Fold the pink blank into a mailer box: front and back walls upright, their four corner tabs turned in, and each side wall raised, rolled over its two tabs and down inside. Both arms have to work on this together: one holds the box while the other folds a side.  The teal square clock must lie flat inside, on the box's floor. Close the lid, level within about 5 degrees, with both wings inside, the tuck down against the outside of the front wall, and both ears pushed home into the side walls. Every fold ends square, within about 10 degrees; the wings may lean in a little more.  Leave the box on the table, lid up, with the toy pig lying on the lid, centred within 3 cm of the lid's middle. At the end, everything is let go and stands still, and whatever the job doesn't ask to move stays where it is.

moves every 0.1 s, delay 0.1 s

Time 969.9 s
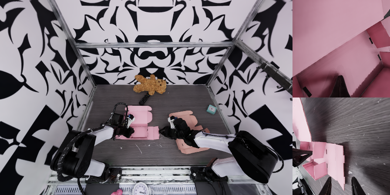C551 R530690325435568534571570497034 L482695330555580523576464446000

R471502505 L497509486493501502500
R469499507 L497509486493501502500
R479500509501502500495 L497509486493501502500
R489500509501503500495 L497509486493501502500
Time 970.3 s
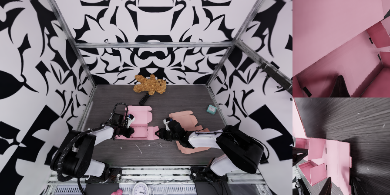C551 R522693324434567532571571499033 L482695330555580523576464446000

R497501509500503499494 L497509486493501502500
R498500508501503499494 L497509486493501502500
R498501508501502499494 L497509486493501502500
R498501508501502499494 L497509486493501502500
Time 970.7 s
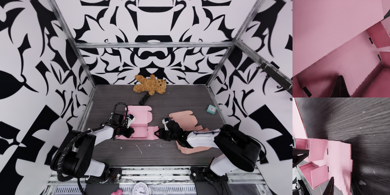C551 R521693324434568533571570498024 L482695330555580523576464446000

R498500507501502500494 L497509486493501502500
R498499505501501500494 L497509486493501502500
R499499503501501500494 L497509486493501502500
R499499502500500500494 L497509486493501502500
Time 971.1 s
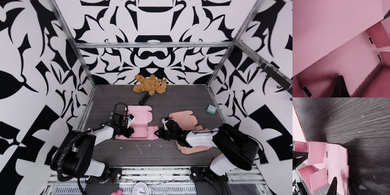C551 R521694325435568534571570497016 L482695330555580523576464446000

R499499501500500500495 L497509486493501502500
R500500500500500500495 L497509486493501502500
R498495498499499492495 L497509486493501502500
R497490499499500484495 L497509486493501502500
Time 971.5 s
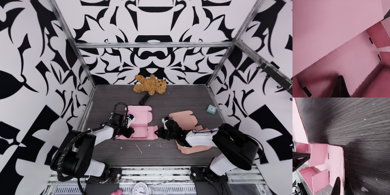C551 R521693326435568535572570497006 L482695330555580523576464446000

R494485498499499478500 L497509486493501502500
R492479497500499476500 L497509486493501502500
R489476497500499477500 L497509486493501502500
R486475497500499477500 L497509486493501502500
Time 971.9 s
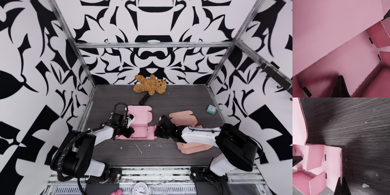C551 R520691327454582534586550497002 L482695330555580523576464446000

R483480498500499477500 L497509486493501502500
R484488498500500475500 L497509486493501502500
R492499497499502474500 L497509486493501502500
R506504496499503472500 L497509486493501503500
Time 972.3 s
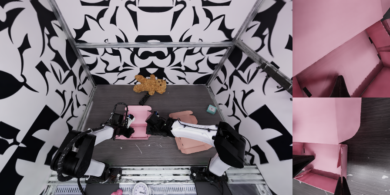C551 R508682327472590533595530501001 L482695330555580523576464446000

R507503496499503476500 L497509486493501503500
R508503496499502483500 L497509486493501503500
R506503496499502486500 L497509486493501502500
R504503497499502487500 L497509486493501502500
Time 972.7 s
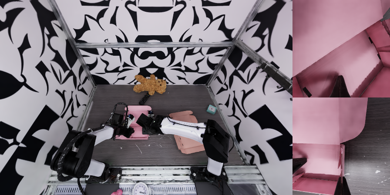C551 R508682327487593533599513501001 L482695330555580523576464446000

R502502497499502486500 L497509486493501503500
R500502496499502487500 L497509486493501503500
R498502497500502488500 L497509486493501502500
R500502497500502492500 L497509486493501502500
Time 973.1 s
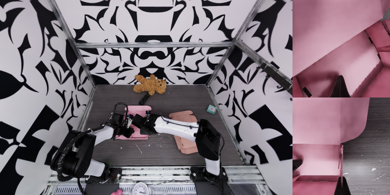C551 R506681327500594533600499500001 L482695330555580523576464446000

R501502497500502495500 L497509486493501502500
R503501497 L497509486493501503500
R504501497 L497509486493501503500
R504501497 L497509486493501502500
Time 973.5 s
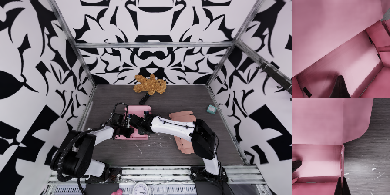C551 R506682327503594533600497500001 L482695330555580523576464446000

R504501497 L497509486493501502500
R504500497 L497509486493501503500
R504501497 L497509486493501503500
R504501498 L497509486493501503500
R504500499 L497509486493500503500
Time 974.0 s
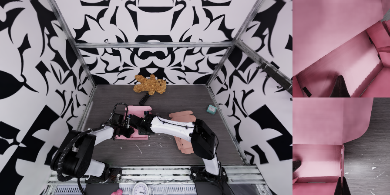C551 R506682327503594533600497499001 L482695330555580523576464446000

R503500499 L496509486493500503500
R503500499 L496509486493500503500
R503500499 L496509486493500503500
R503500500 L496509486493500503500
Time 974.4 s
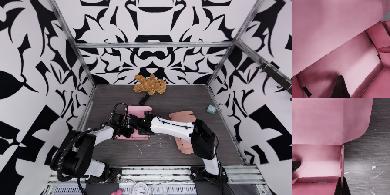C551 R506682326504594533600496498001 L482695330555580523576464446000

R503500500 L496509486493500503500
R503500499 L496509486493500503500
R502500500 L496509486493500503500
R502501500 L496509486493500503500
L496509486493500503500
L496509486493500503500
L496509486493500503500
R501501500499499500523 L496509486493500503500
R501500500499499500523 L496509486493500503500
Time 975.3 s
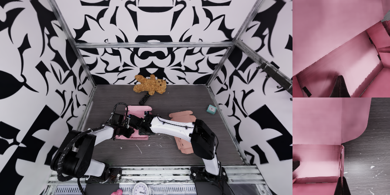C551 R506682326505594533600495498005 L482695330555580523576464446000

R500500500499499500515 L496509486493500503500
L496509486493500503500
L496509486493500503500
L496509486493500503500
R499500499500499501523 L496509486493500503500
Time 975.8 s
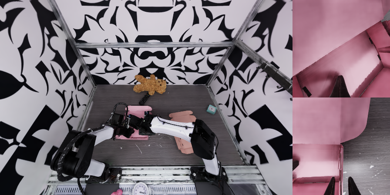C551 R507682326505594533600495498023 L482695330555580523576464446000

R499500499500499501523 L496509486493500503500
R499500499500500501513 L496509486493500503500
L496509486493500503500
L496509486493500503500
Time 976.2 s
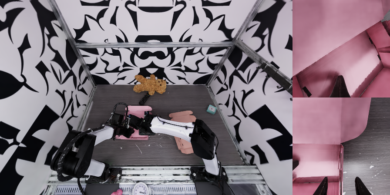C551 R506682326505594533600495499046 L482695330555580523576464446000

L496509486493500503500
R499497499499498508500 L496509486493500503500
R498494498499495515500 L496509486493500503500
R496487497500492522500 L496509486493500503500
R489476503502492528500 L496509486493500503500
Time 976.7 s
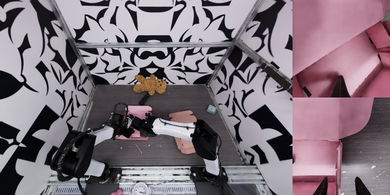C551 R509685324499595530600501502046 L482695330555580523576464446000

R483472506503491532500 L496509486493500503500
R480474505503490532500 L496509486493500503500
R476479504502491527500 L496509486493500503500
R472481504503492522500 L496509486493500503500
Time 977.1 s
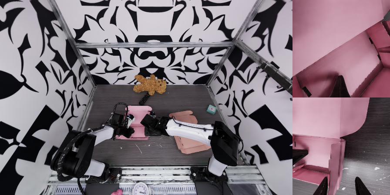C551 R509681324476592529597523507046 L482695330555580523576464446000

R466482504503494516500 L496509486493500503500
R467485503503496511500 L496509486493500503500
R469488503502498508500 L496509486493500503500
R467490504502499506500 L496509486493500503500
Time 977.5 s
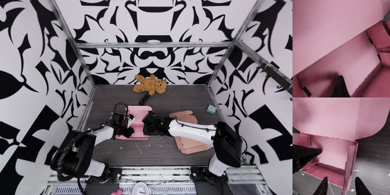C551 R504679325464589529593534511046 L482695330555580523576464446000

R469496503502499505500 L496509486493500503500
R473500503501500505500 L496509486493500503500
R478503503501501504500 L496509486493500503500
R479503505502501505500 L496509486493500503500
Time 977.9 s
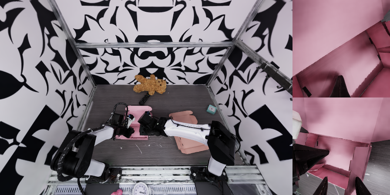C551 R498680325463588528593535513046 L482695330555580523576464446000

R482503505502501505500 L496509486493500503500
R484503505502501505500 L496509486493500503500
R486503505502501505500 L496509486493500503500
R489505504502501504500 L496509486493500503500
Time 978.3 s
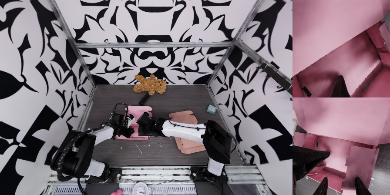C551 R496682325462588528592536513046 L482695330555580523576464446000

R491507503502501504500 L496509486493500503500
R494510502501501503500 L496509486493500503500
R495510501 L496509486493500503500
R495507501 L496509486493500503500
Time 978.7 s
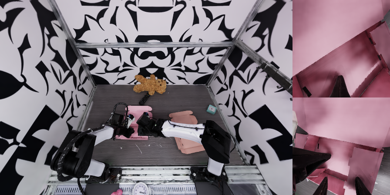C551 R495684325460587529592538513046 L482695330555580523576464446000

R495505501 L496509486493500503500
R495504501 L496509486493500503500
R495504501 L496509486493500503500
R495504501 L496509486493500503500
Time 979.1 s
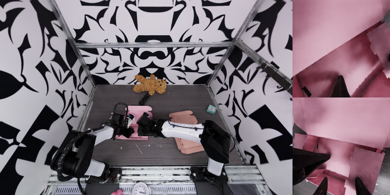C551 R495684326460587529592538513046 L482695330555580523576464446000

R496504501 L496509486493500503500
R497503500 L496509486493500503500
L496509486493500503500
L496509486493500503500
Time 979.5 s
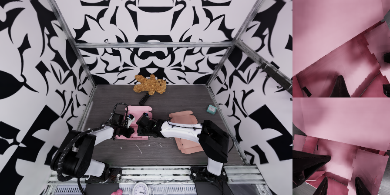C551 R494685326459586530591539512046 L482695330555580523576464446000

L496509486493500503500
L496509486493500503500
L496509486493500503500
L496509486493500503500
L496509486493500503500
L496509486493500503500
R507492500 L496509486493500503500
R513485499 L496509486493500503500
R525485499502500500496 L496509486493500503500
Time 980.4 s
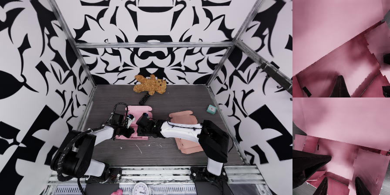C551 R494686326459586530591539512046 L482695330555580523576464446000

R534483499503500502500 L496509486493500503500
R534486501504499503495 L496509486493500503500
R527490505505499504500 L496509486493500503500
R519505505503498502495 L496509487493500503500
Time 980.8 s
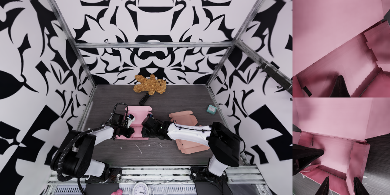C551 R502684324457585531590541513041 L482695330555580523576463446000

R511515503 L496509488494500503500
R504515503501499497495 L496509488494500503500
R501516502500501492500 L496509488494500503500
R503519502499504484500 L496509488494500503500
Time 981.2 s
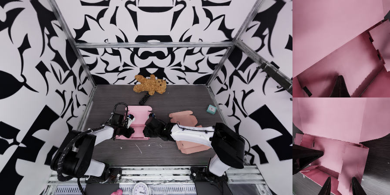C551 R503685325454582534589544515033 L482695330555580523576463446000

R506520503499508476500 L496509488494500503500
R512519501498510472495 L496509488494500503500
R518516500498512470495 L496509488494500503500
R521511500498510476495 L496509488494500503500
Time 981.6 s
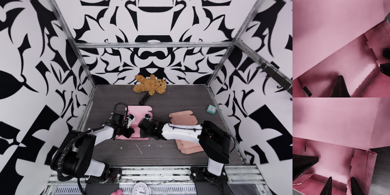C551 R499689326469588535595529511030 L482695330555580523576463446000

R523508500499510477492 L496509488494500503500
R524508500499510476492 L496509488494500503500
R522507500499509478500 L496509488494500503500
R521505499499506483494 L496509488494500503500
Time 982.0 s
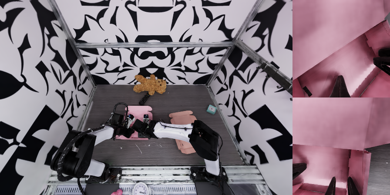C551 R501692326488592536599511503020 L482695330555580523576463446000

R521500498500504488495 L496509488494500503500
R521498499500503491492 L496509488494500503500
R519498499500502492494 L496509488494500503500
R518498499499502493495 L496509488494500503500
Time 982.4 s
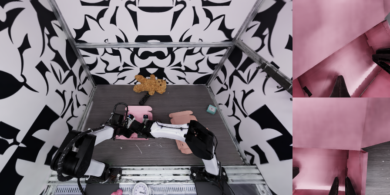C551 R502693326495593537600506500011 L482695330555580523576463446000

R518498499499501493500 L496509488494500503500
R517498499499501494500 L496509488494500503500
R516498499499501494500 L496509488494500503500
R516498499499501494500 L496509488494500503500
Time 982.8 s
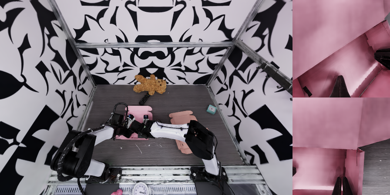C551 R503693326496593537600504500006 L482695330555580523576463446000

R516498499500501494500 L496509488494500503500
R514498498500501494500 L496509488494500503500
R513497498500501495500 L496509488494500503500
R513497498500501495500 L496509488494500503500
R512498498500501495500 L496509488494500503500
R511498498499500496500 L496509488494500503500
R509499498499500497500 L495509489494500503500
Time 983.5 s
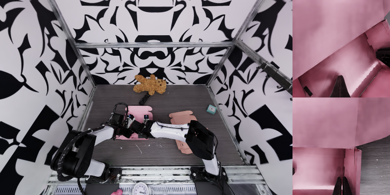C551 R504692326498593537600503499005 L483695330556580522575463445000

R506500499 L495509489494500503500
R504501499 L494509489494499503500
R503502500 L494509490495499503500
R503502500 L494508490495499503500
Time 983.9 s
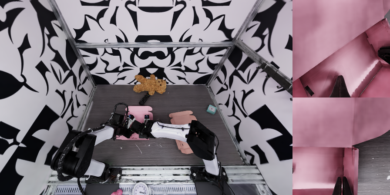C551 R505692326499593537600501499005 L483695329556580522575462445000

R503502500 L494508490495499503500
R503502500 L494508490495499503500
R503502500 L494508490495499503500
R502502500 L494508490495499503500
R502502499 L494509490495499503500
R502502500 L494508490495499503500
R502502500 L494509490495499503500
R502502499 L494508490495499503500
R502501499 L494508490495499503500
R501501500 L494509490495499504500
R501501500 L494509490495499504500
L494509490495499504500
L493508491495499504500
L493508491495499504500
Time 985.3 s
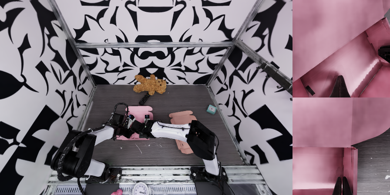C551 R506692326500593537600501499005 L483695329556580522575462445000

L493508491495499504500
R497494500500499502500 L493508491495499504500
R494486500500498504500 L493509491495499504500
R496477500500498505505 L493509490495499504500
R497468500500497507505 L493508491495499504500
R497468500501498507519 L493509491495499504500
R497473501502498507516 L492509492496499504500
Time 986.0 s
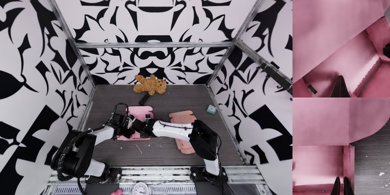C551 R507688325499594534600501500012 L483695329557580521574461445000

R497480501503499506524 L492508493496499504500
R499485502503499505516 L493508493496499504500
R486485505505499509509 L493508493496499504500
R472481508507499513500 L493508493496499504500
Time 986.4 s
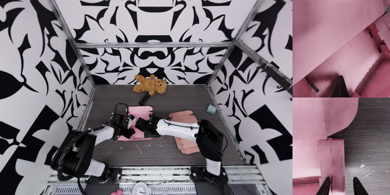C551 R516686323506595530600493500040 L484695329557580520574461445000

R468482509507499514500 L493508493496499504500
R466482510508499515500 L493508493496499504500
R464482511508499516500 L493508493496499504500
R464482511508499516500 L493508493496499504500
R466483511508499515500 L493508493496499504500
R468483511507499515500 L493508493496499504500
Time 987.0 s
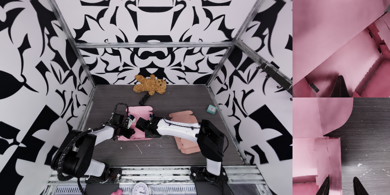C551 R516685323506595530600494500040 L484695329557580520574461445000

R471485510507499513500 L493508493496499504500
R476490508505500511500 L493508493496499504500
R483495507504500508500 L493508493496499504500
R489499505502500505500 L493508493496499504500
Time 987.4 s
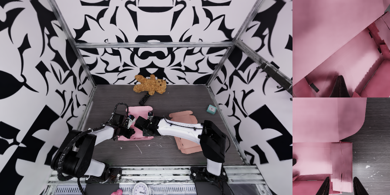C551 R510682325498594535600502501040 L484695329557580520574461445000

R494500503501500503500 L493508493496499504500
R497501501 L493508493496499504500
L493508493496499504500
R501502499 L493508493496499504500
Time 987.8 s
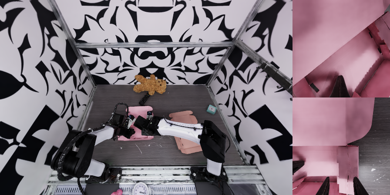C551 R508681326494593537600506501040 L484695329557580520574461445000

R501502499 L493508493496499504500
R501502499 L493508493496499504500
R501502499 L493508493496499504500
R501502499 L493508493496499504500
R502502499 L493508493496499504500
R501502499 L493508493496499504500
R501502499 L493508493496499504500
R507501499499497506500 L493508493496499504500
R512500499499493512500 L493508493496499504500
R516498498499490517500 L493508493496499504500
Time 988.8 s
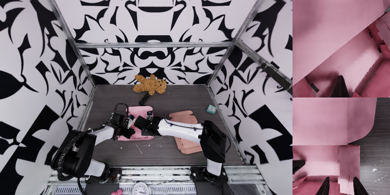C551 R509682325492593535600508502040 L484695329557580520574461445000

R512492503501488522500 L493508493496499504500
R505490505502487525500 L493508493496499504500
R502492503502485525500 L493508493496499504500
R497499502502487521500 L493508493496499504500
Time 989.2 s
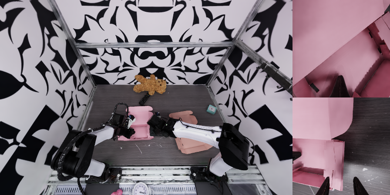C551 R518682325473591532596525509040 L484695329557580520574461445000

R492504502503488517500 L493508493496499504500
R486511501503491512500 L493508493496499504500
R485515501503493509500 L493508493496499504500
R488511503503496506500 L493508493496499504500
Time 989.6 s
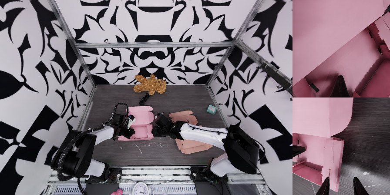C551 R518685325458586530591539517040 L484695329557580520574461445000

R486511503502497504500 L493508493496499504500
R484509501501498502500 L493508493496499504500
R486508501 L493508493496499504500
R484505501 L493508493496499504500
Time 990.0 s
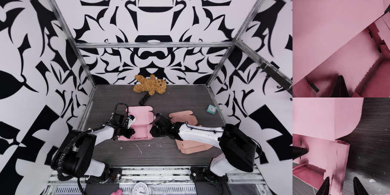C551 R515688325456585529590540518040 L484695329557580520574461445000

R483500504502499503500 L493508493496499504500
R481498505502499503500 L493508493496499504500
R482498504502500503500 L493508493496499504500
R483499504 L493508493496499504500
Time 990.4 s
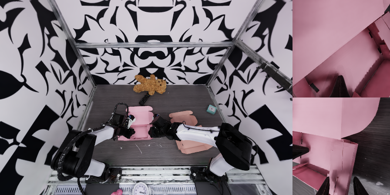C551 R513687325455585529589540520040 L484695329557580520574461445000

R484500503 L493508493496499504500
R487501504 L493508493496499504500
R490501505 L493508493496499504500
R493501505 L493508493496499504500
